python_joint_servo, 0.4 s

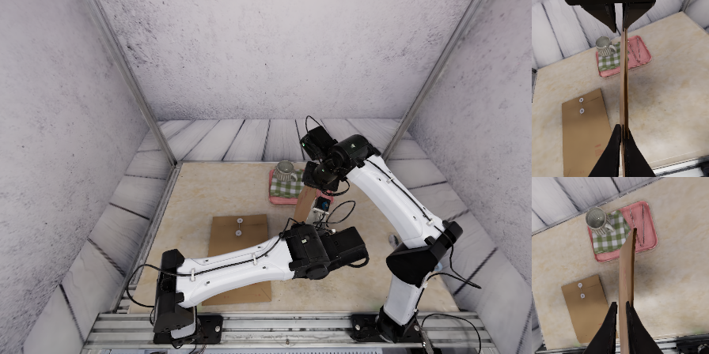R joints 36 110 127 -85 13 51, 364 -96 285, 43 3 -90, -28 -95 -17, 10. L joints -76 103 103 -69 -43 -47, 210 -49 262, 73 -8 -68, -27 -94 -18, 1. Camera -61 60 802, 66 0 -75, 0 -100 -1
right.servo_j([0.630, 1.918, 2.209, -1.483, 0.224, 0.883])
right.gripper.move(0.010)
left.servo_j([-1.325, 1.793, 1.795, -1.212, -0.755, -0.816])
left.gripper.move(0.001)

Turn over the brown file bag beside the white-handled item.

right.servo_j([0.640, 1.873, 2.181, -1.408, 0.319, 0.839])
right.gripper.move(0.030)
left.servo_j([-1.330, 1.792, 1.784, -1.193, -0.745, -0.839])
left.gripper.move(0.000)
